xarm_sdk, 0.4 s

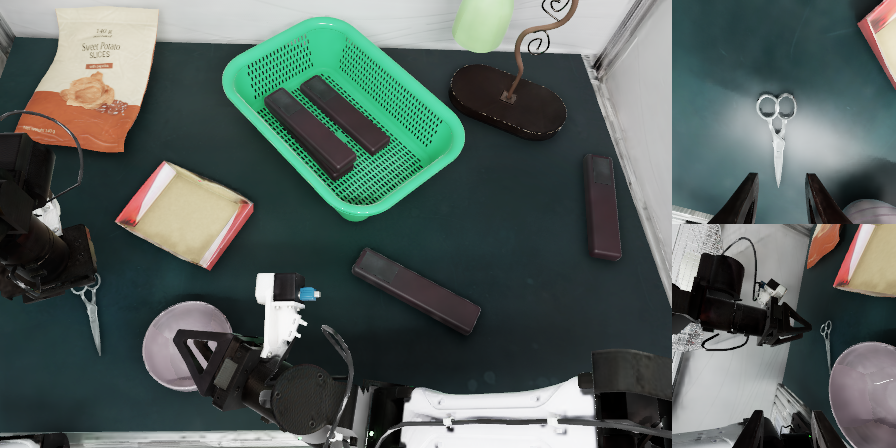R 142 132 163, 51 84 -19, 20 -33 -92, 33. L 244 322 79, 6 3 -100, 36 -93 -1, 36. Camera -7 6 728, 47 -5 -88, -1 -100 5
right.set_servo_cartesian([141.7, 132.4, 163.1, -101.9, -19.7, -27.0])
right.set_gripper_position(315)
left.set_servo_cartesian([243.9, 321.6, 78.5, -179.6, -3.9, 20.9])
left.set_gripper_position(346)

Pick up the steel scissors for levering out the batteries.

right.set_servo_cartesian([141.6, 132.5, 163.1, -101.8, -19.7, -26.9])
right.set_gripper_position(309)
left.set_servo_cartesian([244.9, 324.4, 64.4, -179.6, -3.9, 21.4])
left.set_gripper_position(339)
